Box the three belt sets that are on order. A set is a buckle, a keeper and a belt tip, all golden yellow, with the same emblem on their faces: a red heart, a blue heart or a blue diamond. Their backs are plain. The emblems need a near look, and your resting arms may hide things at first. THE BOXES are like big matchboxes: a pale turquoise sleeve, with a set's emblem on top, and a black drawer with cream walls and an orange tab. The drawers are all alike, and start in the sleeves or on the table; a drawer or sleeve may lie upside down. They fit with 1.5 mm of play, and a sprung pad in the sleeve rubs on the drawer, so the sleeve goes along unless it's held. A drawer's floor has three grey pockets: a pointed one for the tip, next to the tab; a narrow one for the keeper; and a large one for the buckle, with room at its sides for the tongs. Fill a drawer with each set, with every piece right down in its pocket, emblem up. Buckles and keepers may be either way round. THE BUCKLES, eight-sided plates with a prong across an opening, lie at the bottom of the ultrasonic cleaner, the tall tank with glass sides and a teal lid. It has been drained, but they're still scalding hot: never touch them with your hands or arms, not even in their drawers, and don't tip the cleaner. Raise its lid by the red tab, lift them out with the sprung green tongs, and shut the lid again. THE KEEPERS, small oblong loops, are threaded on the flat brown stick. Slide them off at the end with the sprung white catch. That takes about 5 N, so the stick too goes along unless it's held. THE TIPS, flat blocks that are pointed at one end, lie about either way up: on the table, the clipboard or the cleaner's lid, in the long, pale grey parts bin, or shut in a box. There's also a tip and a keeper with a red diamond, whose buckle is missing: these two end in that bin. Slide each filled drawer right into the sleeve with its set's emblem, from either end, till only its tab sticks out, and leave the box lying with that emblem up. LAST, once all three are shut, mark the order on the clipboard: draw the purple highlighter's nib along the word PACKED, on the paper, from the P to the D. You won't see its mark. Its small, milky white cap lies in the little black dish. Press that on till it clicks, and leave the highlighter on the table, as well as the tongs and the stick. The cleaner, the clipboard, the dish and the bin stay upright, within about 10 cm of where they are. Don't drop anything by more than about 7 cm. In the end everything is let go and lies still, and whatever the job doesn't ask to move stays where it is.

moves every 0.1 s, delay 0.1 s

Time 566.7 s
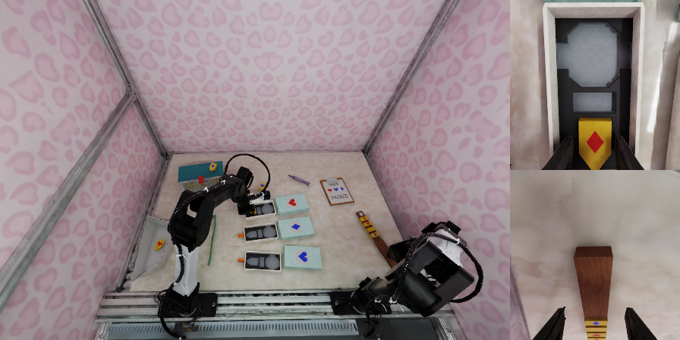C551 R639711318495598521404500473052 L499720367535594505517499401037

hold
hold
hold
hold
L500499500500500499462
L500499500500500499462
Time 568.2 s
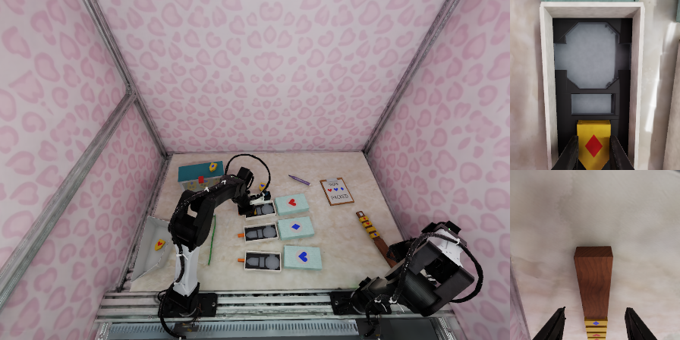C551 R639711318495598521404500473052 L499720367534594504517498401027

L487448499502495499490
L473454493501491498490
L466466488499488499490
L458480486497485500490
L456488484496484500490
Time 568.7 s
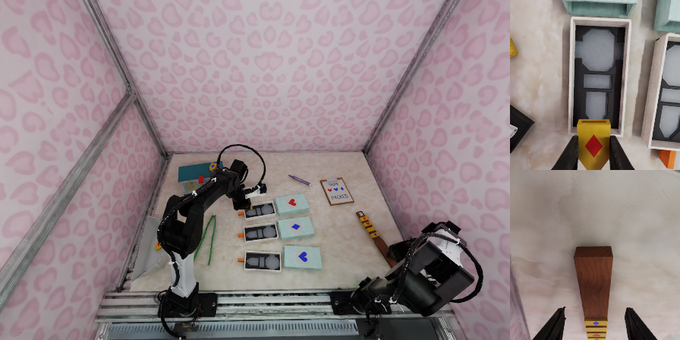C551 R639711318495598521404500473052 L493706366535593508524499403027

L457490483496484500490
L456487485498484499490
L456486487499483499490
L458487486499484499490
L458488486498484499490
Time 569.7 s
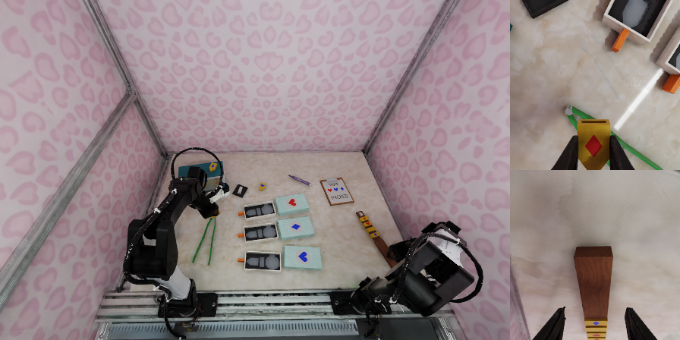C551 R639711318495598521404500473052 L459702356530594515563493423027

L460491481497485499490
L460491481497485499490
L461491481497485499490
L461491480497486499490
L461491480496486499490
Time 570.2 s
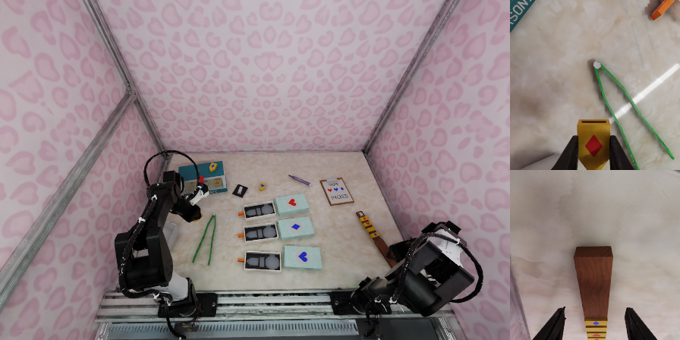C551 R639711318495598521404500473052 L441700350526595519579490439027

L462492479496486499490
L462491480497487499490
L463489482498487500490
L465488484498488500490
L475487489499492501490
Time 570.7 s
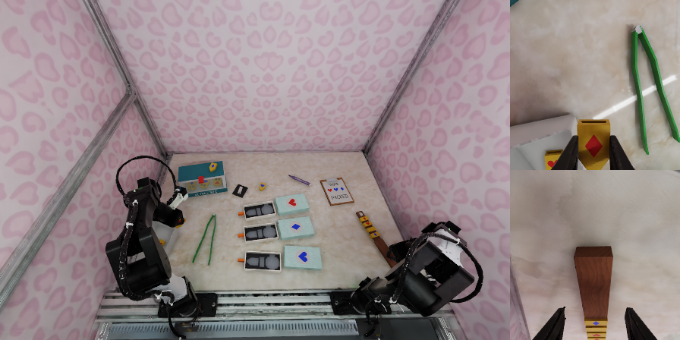C551 R639711318495598521404500473052 L425700343524595519590486459027

L478487492500494501490
L480489493500495501490
L479490492499495501490
L481491493499495501490
L485492494499496501490
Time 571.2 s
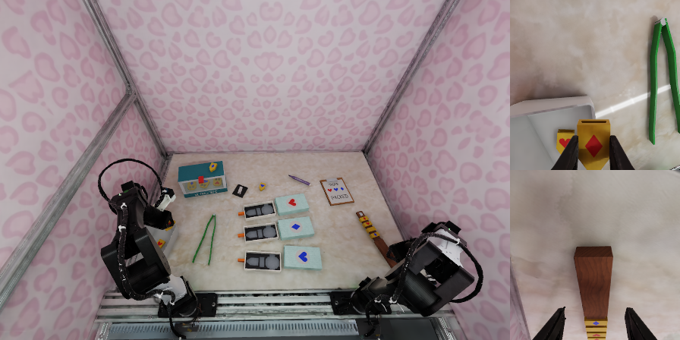C551 R639711318495598521404500473052 L417698341521595522594486469027

L487494495498497501490
L488495495498498500490
L487494496498498501490
L487495495498497501490
L488494495498498501490
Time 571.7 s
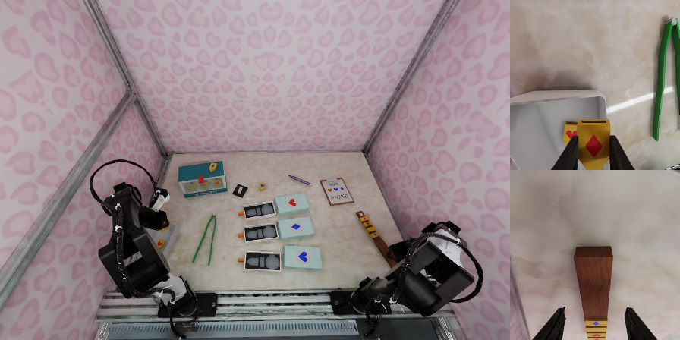C551 R639711318495598521404500473052 L413697339520595522596486474027

L491495496
L493495497
L495496497
L495496497
L495496497
L495496497
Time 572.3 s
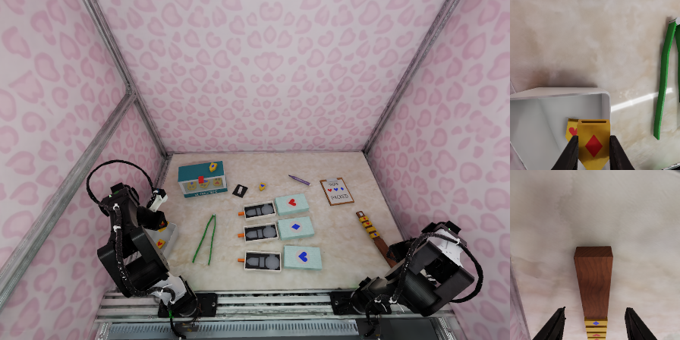C551 R639711318495598521404500473052 L411697339520595522596485476027

L495496497
L497498498
L499500498
hold
hold
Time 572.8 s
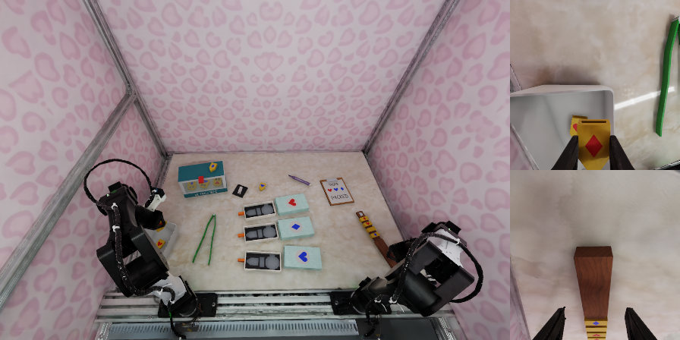C551 R639711318495598521404500473052 L410696339519596521596486475027

hold
hold
L495504491504499505490
L490507482508499510490
L489515478509500511490
L488517485510501512490
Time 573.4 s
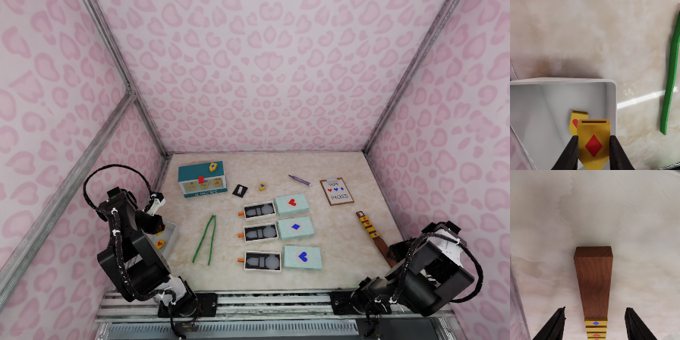C551 R639711318495598521404500473052 L409698334516596523597489477027

L490522498508502509490
L492525504506502506490
L493522506505501505490
L494519506505500504490
L495518505503500503490
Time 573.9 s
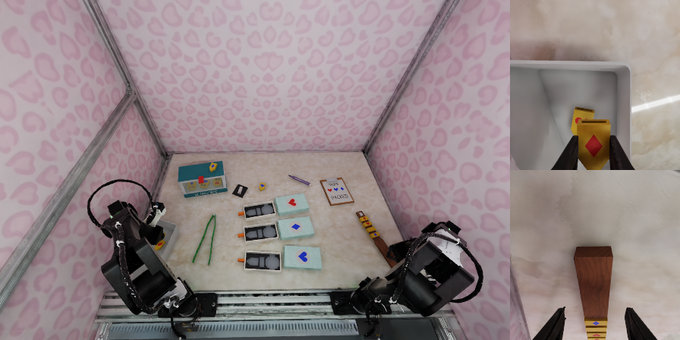C551 R639711318495598521404500473052 L408706331510595528597497476027

L496516504503500502490
L497514504
L498512503
L499512502
L499513502
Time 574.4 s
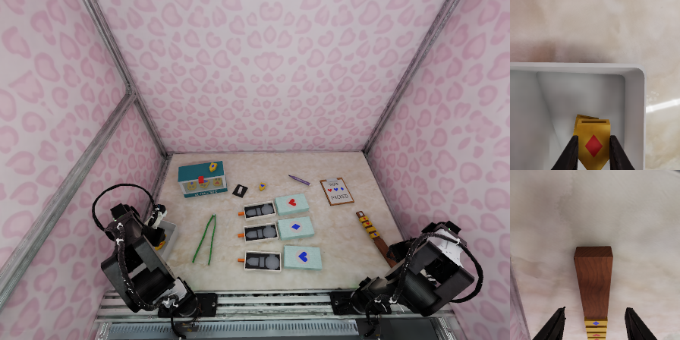C551 R639711318495598521404500473052 L407711331508595530597499475027

L500513501
L500510501
L500506501
L500504501
L500504500
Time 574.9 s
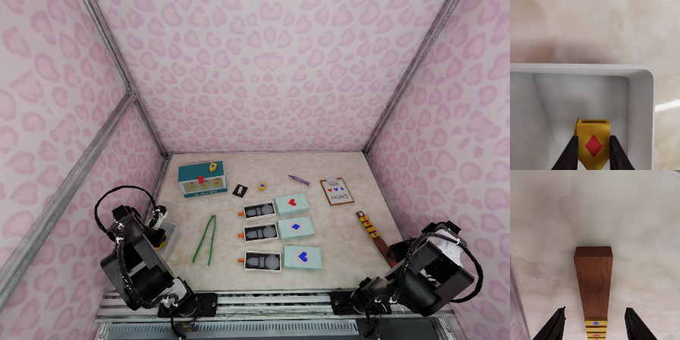C551 R639711318495598521404500473052 L406713332508595530597500475027

L501503500
hold
hold
hold
hold
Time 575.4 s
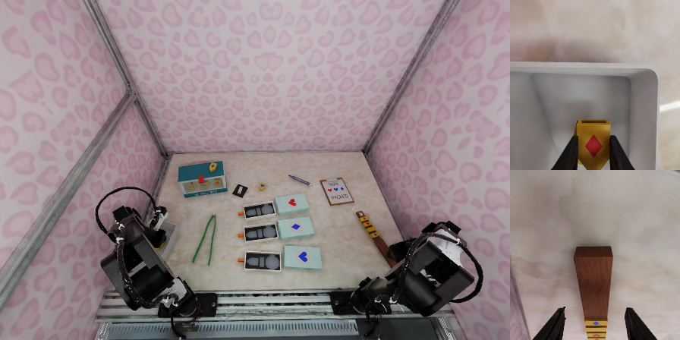C551 R639711318495598521404500473052 L406714332508595531597500476027

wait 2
L497500507503502506490
L494499514506503512490
L489498520509504518490
L484494524511504522490
L480492526512503524490
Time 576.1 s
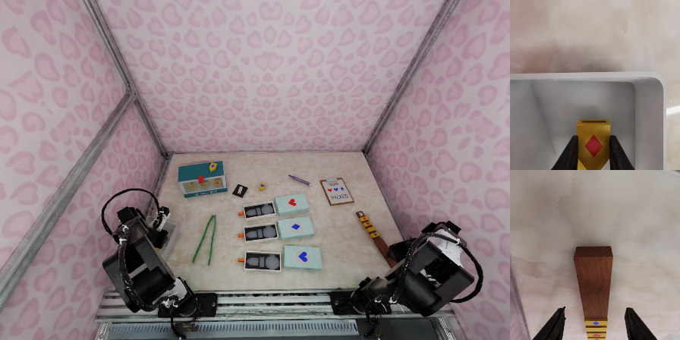C551 R639711318495598521404500473052 L406717334501594534596509473027

L478491525512502523490
L480491522511501520490
L482494517508500515490
L486497513506500511490
L489500510504500508490
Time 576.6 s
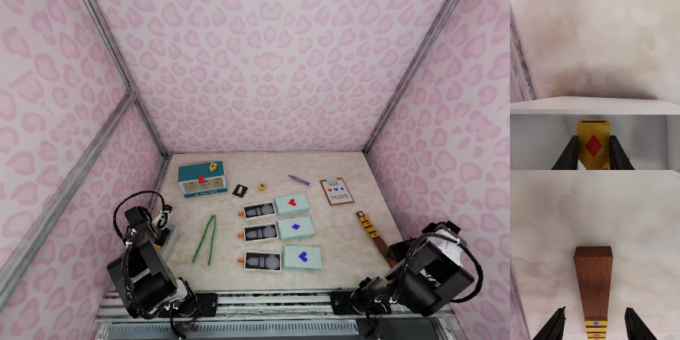C551 R639711318495598521404500473052 L402717339485589544591529472027

L492502508503500506490
L493504507502500505490
L494505507502500505490
L495503506501500504490
L495500506501500504490
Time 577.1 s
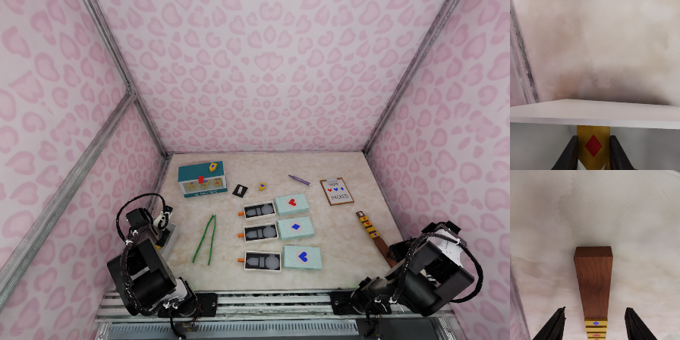C551 R639711318495598521404500473052 L401719340482587546590533473027

L496499505501500503490
L497499504500500503490
L497499504500500503490
L497499504500500503490
L497499503
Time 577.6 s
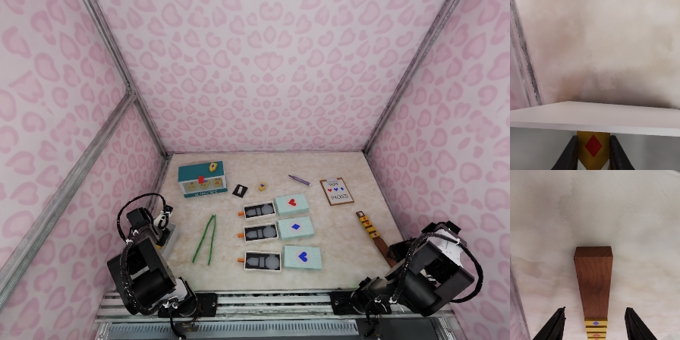C551 R639711318495598521404500473052 L400719341481587546590534472027

L497499502
L498499501
hold
hold
hold
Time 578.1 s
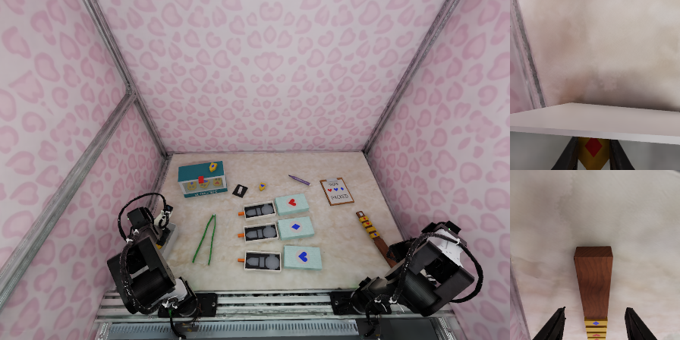C551 R639711318495598521404500473052 L400719341480586546589536473027

L500500501500500500514
L500500501500500500509
L500500501500500500508
hold
L500498501
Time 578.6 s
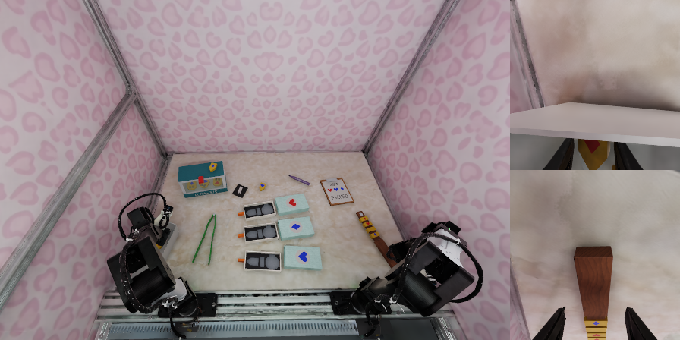C551 R639711318495598521404500473052 L400720341480587545589535472036

L500498501
L500498501
L500482501
L500467501
L500450498500500500500
L500442495498500499500
L505447485490501495500
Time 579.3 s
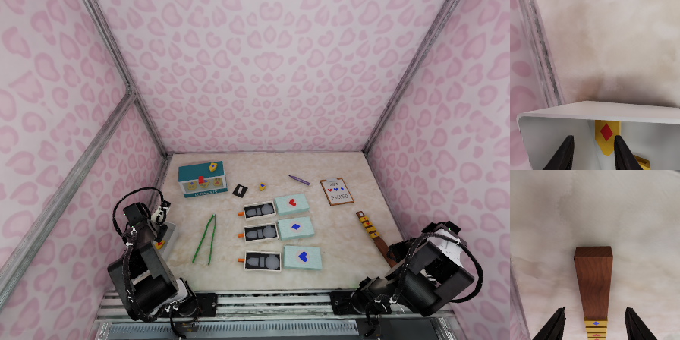C551 R639711318495598521404500473052 L398710343478585547589538473036

L510457476482502491500
L514474468476502488500
L517491462472503486500
L518508458469503485500
L518513458469503485500
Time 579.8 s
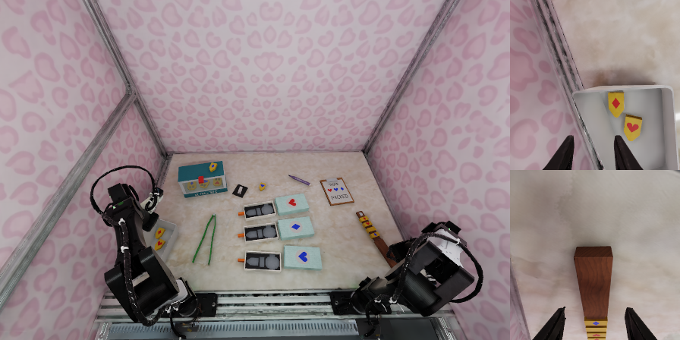C551 R639711318495598521404500473052 L399692341485593534590527465036

L514516464475502488500
L511517471481501491500
L509517476486501493500
L506515481489501495500
L505514483490500495500
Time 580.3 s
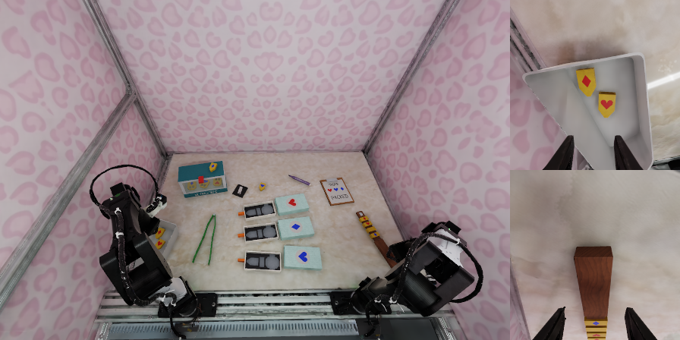C551 R639711318495598521404500473052 L402697333496599512590509458036

L506515483491500495500
L506515483491500495500
L507515483491500495500
L506515483491500495500
L506513484492500496500
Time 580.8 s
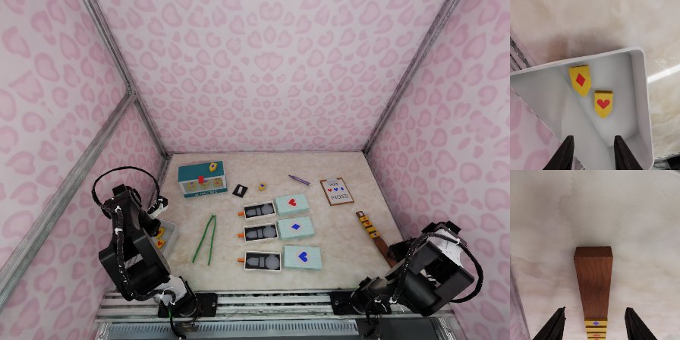C551 R639711318495598521404500473052 L402700332498600508590506457036

L506510485493499496500
L505507487494499496500
L505506488495499496500
L505506488495499497500
L505505488495499497500
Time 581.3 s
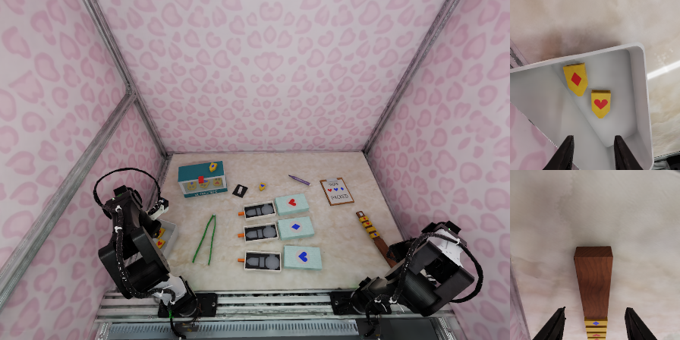C551 R639711318495598521404500473052 L402702331499600506590504457036

L505505488495499497500
L503503491496499497500
L502502493497500498500
L502502496
hold
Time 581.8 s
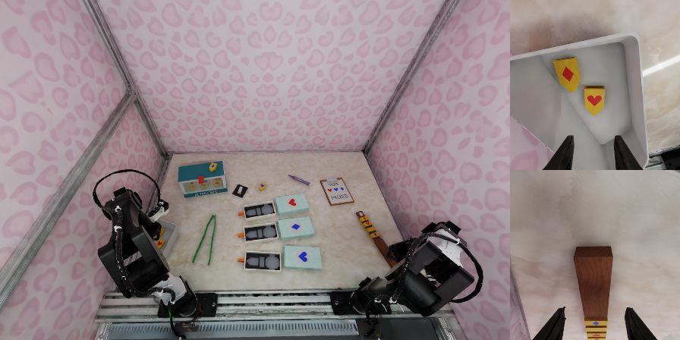C551 R639711318495598521404500473052 L403703329501600502590500457036

hold
hold
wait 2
L499501501504500507500
L498504501507500513500
L497509502507500513500
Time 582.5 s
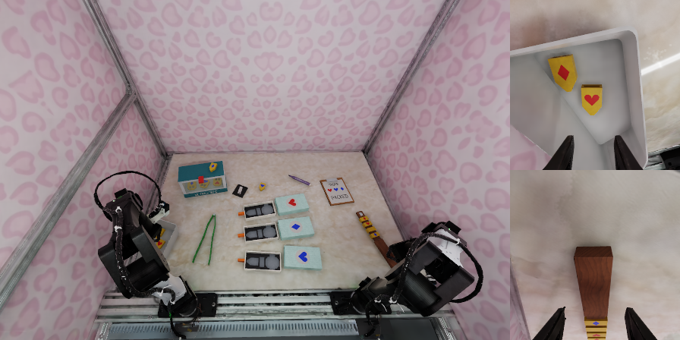C551 R639711318495598521404500473052 L404705327500600501590500457036

L494510509507500510500
L491506513506499507500
L492509512505498505500
L494510511504499504500
L496513509503499503500
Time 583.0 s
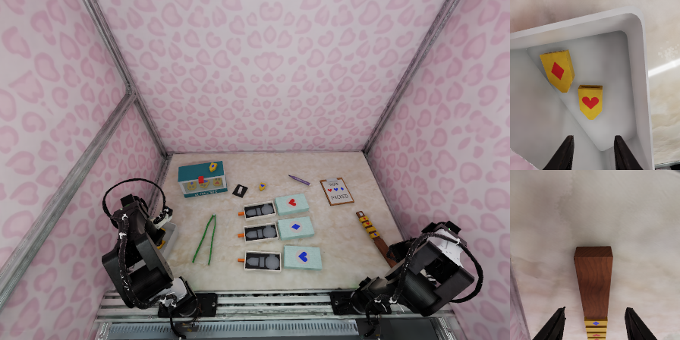C551 R639711318495598521404500473052 L404709325492600504590508456036

L496509509503499502500
L496507509504499502500
L496507509504499502500
L497508508503499502500
L497509508503499501500
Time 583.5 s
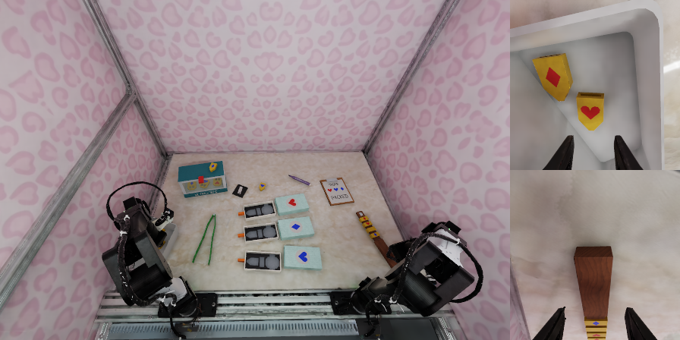C551 R639711318495598521404500473052 L403713326492600504589509456036

L497509508503499501500
L498506508503499501500
L498503508503499502500
L497501508503499502500
L498500507503499501500
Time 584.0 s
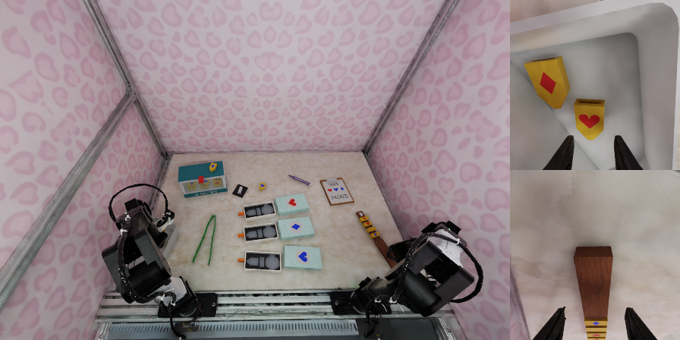C551 R639711318495598521404500473052 L403716326492600505589510456036

L498500506
L499500506
L499500505
L500500504
L501500503
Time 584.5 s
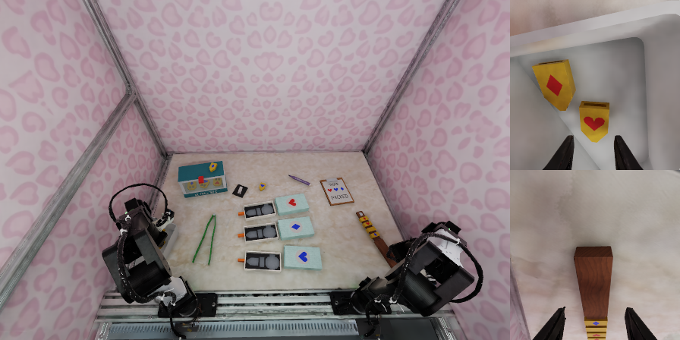C551 R639711318495598521404500473052 L403716327490599506590511457036

L501501502
hold
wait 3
L501503501
L500505501
L500508501
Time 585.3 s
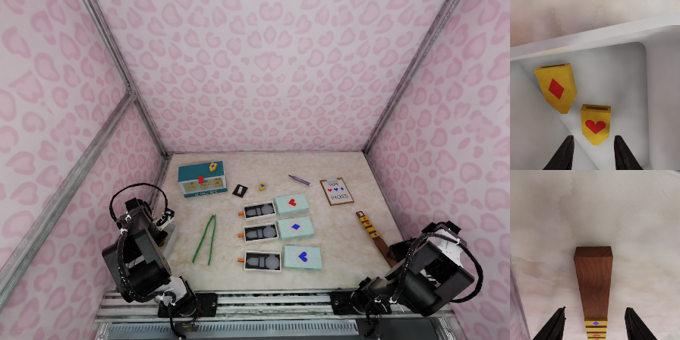C551 R639711318495598521404500473052 L403716328490599507590512457036

L500508501
L500508502
L499507502
L499507502
L499507502
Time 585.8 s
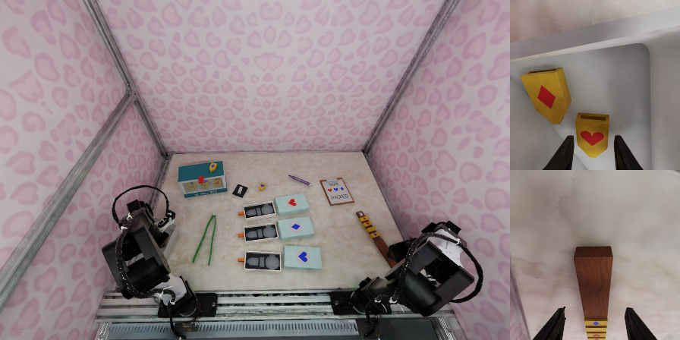C551 R639711318495598521404500473052 L403719328491599506590511457036

L499505502
L499502502
hold
hold
hold
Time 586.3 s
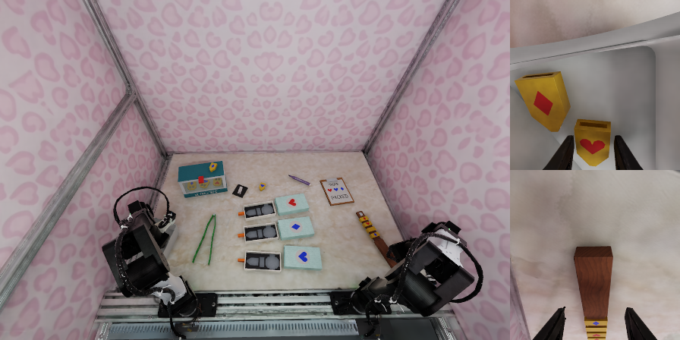C551 R639711318495598521404500473052 L403721328491599507590511457036

hold
L500500500500500500463
L500500500500500500463
L500500500500500500472
L500500500500500500472
L500500500500500500472
L500490500
L500479500
L500467500
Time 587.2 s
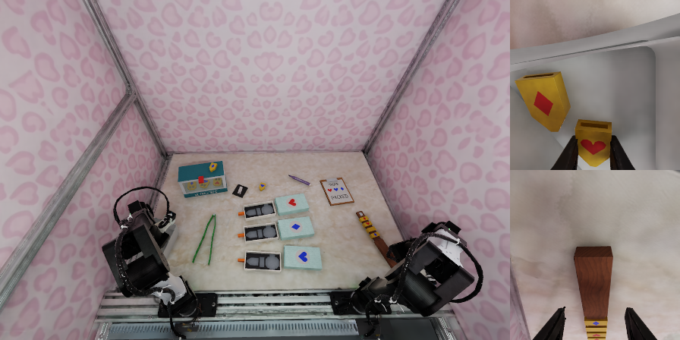C551 R639711318495598521404500473052 L403721328491599506590511457028

L499455501
L499449501
L501450498
L503465496
L504479495
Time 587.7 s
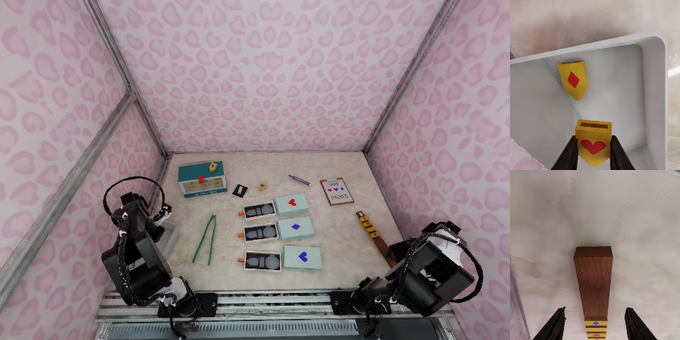C551 R639711318495598521404500473052 L402707329490599508590512458028

L504489495
L502490497
L500490500
L499490501
L498490502
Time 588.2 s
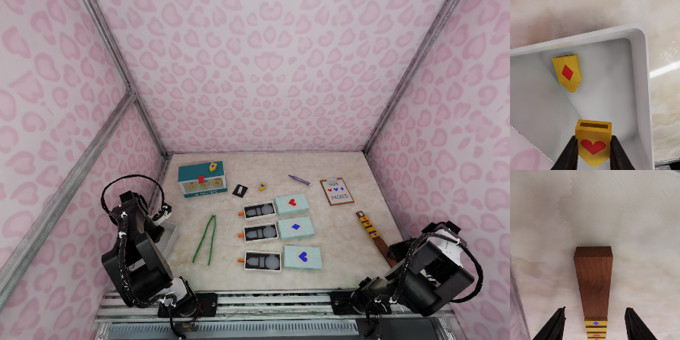C551 R639711318495598521404500473052 L403705327492600505590509457028

L498492502
L499496501
hold
hold
hold
